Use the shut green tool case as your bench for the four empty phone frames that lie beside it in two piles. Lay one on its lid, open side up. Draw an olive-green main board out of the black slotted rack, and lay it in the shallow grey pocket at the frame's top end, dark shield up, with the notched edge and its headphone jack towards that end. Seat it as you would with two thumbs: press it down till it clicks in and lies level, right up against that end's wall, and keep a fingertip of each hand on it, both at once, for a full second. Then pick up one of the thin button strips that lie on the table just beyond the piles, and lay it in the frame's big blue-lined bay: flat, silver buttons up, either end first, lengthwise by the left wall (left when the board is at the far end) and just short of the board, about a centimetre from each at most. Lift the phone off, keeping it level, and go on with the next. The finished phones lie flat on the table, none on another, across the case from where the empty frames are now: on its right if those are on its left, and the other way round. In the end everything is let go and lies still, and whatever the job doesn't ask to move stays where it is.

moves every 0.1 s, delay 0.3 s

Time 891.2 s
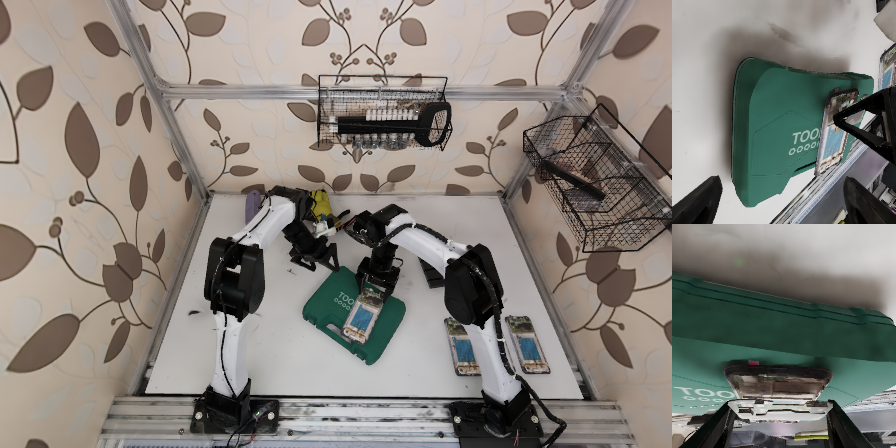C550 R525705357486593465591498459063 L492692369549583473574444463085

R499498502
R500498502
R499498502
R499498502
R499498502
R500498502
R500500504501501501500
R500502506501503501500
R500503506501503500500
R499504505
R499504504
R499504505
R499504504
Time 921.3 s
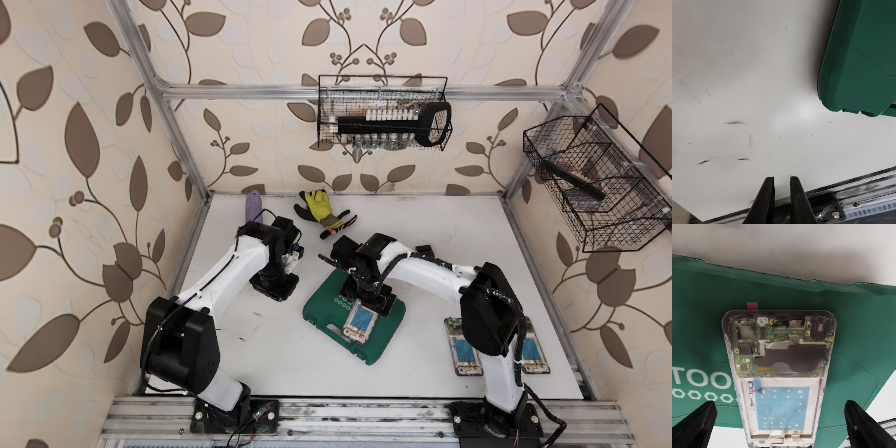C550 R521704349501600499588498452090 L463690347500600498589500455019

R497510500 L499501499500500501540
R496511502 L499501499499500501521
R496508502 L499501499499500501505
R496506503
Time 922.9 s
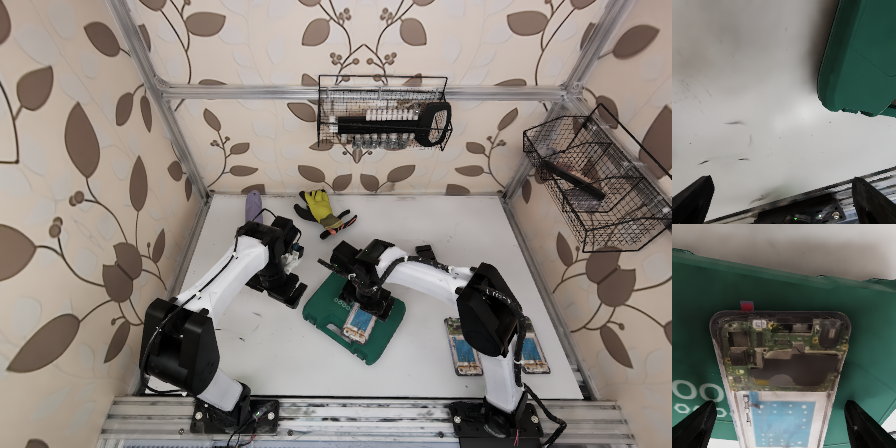C550 R520708348500600499588499452090 L463690347500600499589500455096

R500501499499500500490
R500501500499500500490
R500501499499500500490
R500501499499500500490
R500501499499500500490
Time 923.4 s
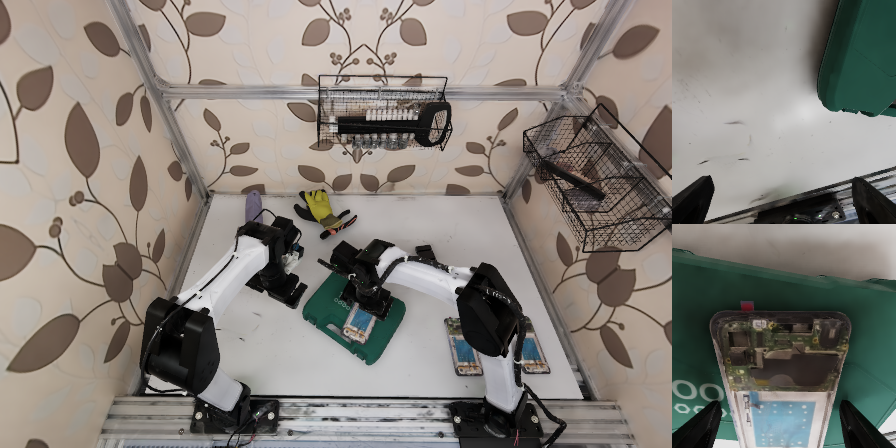C550 R520708348500600500588499452081 L463690347500600498589500455096

R500501499499500500490
R500501499499500500495
R500501499499500500495
R501489499499500500495
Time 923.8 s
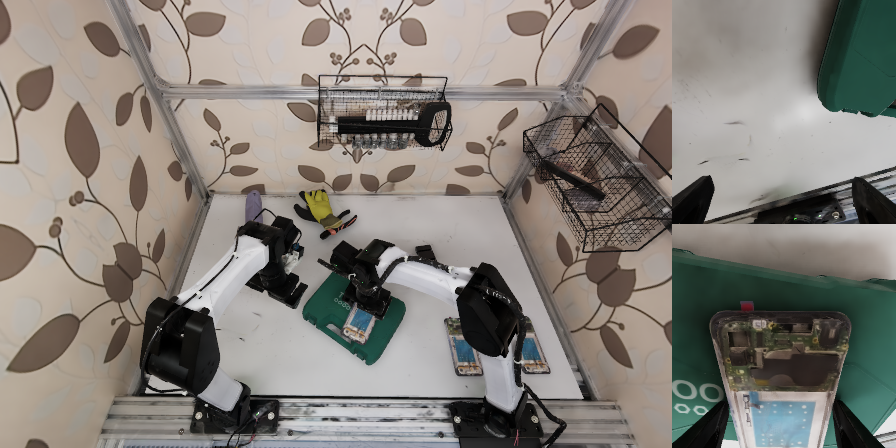C550 R520708348500600500588499452073 L463690347500600498589500455096

R501477499500500500505
R522474492500493500500
R541473487501486501500
R564477479501479501500
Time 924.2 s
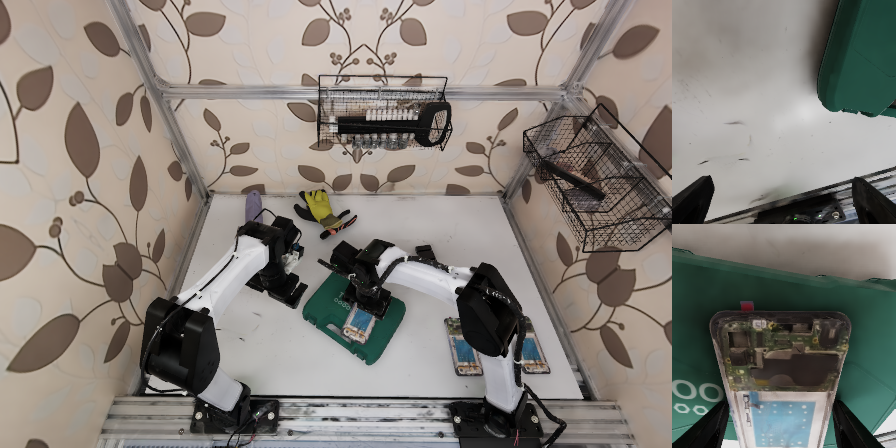C550 R520708348501600499588499452073 L463690347500600498589500455096

R575477480503474503500
R576481481504470504500
R574486481504467504500
R561507486505469504500
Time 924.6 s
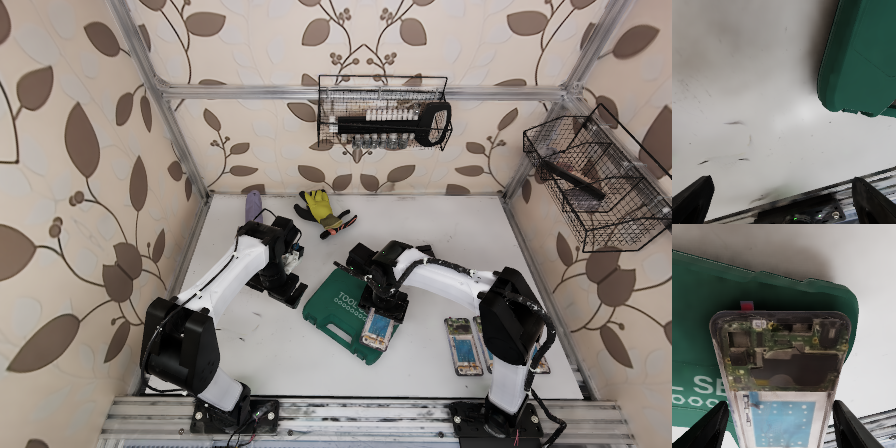C550 R534704342504600495592495462073 L463690347500600498589500455096

R550526489505472504500
R527541497505479503500
R508545506506485504500
R495531516509490505500
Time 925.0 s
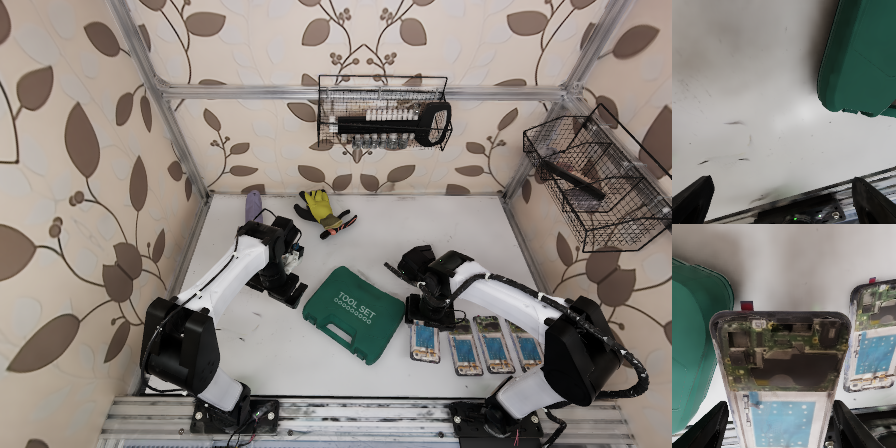C550 R559704334503600494599496484073 L463690347500600498589500455096

R492522518509494505500
R492513517509496504500
R494511514507497503500
R496507510506498502500
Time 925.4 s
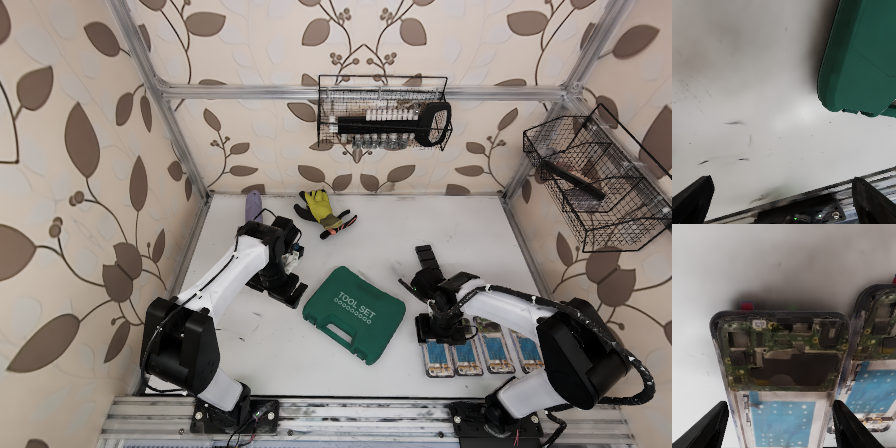C550 R565718330503600492600497497073 L463690347500600498589500455096

R498503508505498502500
R499502506504498501514
R499501505503498501509
R500500504503498500505
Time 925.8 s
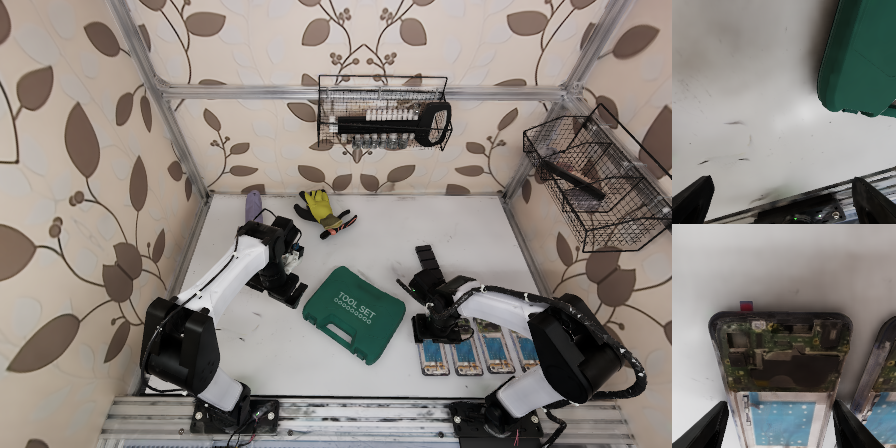C550 R564721332501600496600499498073 L463690347500600498589500455096

R500499504503498500500
R500499504
R500499503
R501498503
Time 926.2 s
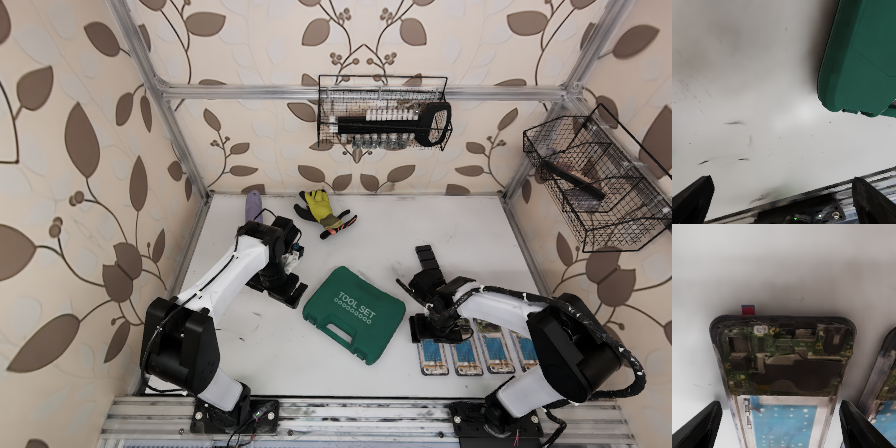C550 R563722333500600497600500499082 L463690347500600498589500455096

R501498501
R501498501
R500485501
R500472501
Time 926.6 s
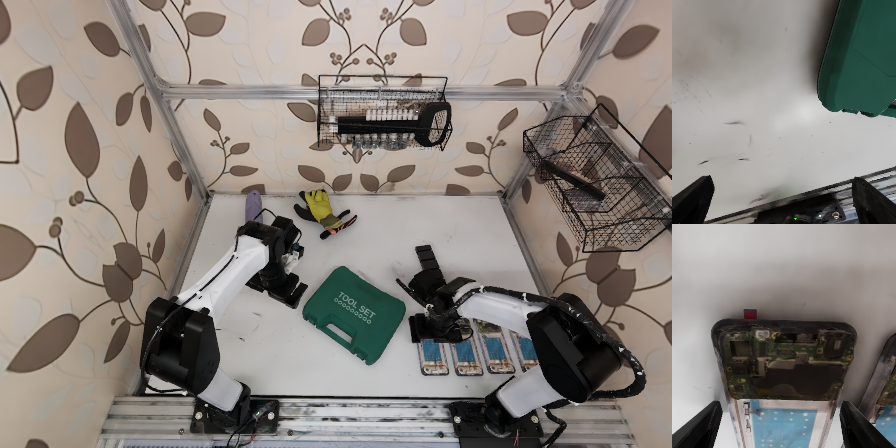C550 R563722334500600498600500500082 L463690347500600498589500455096

R500450501
R499433502
R501448498
R504472491496500498500
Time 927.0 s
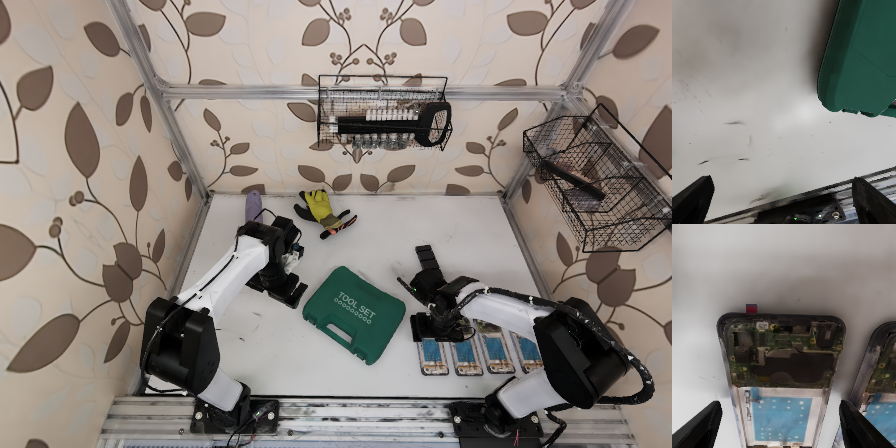C550 R564718334500600500600500500082 L463690347500600498589500455096

R508495486493501496500
R506500489493501497500
R503500494496501498500
R501500496497501499500
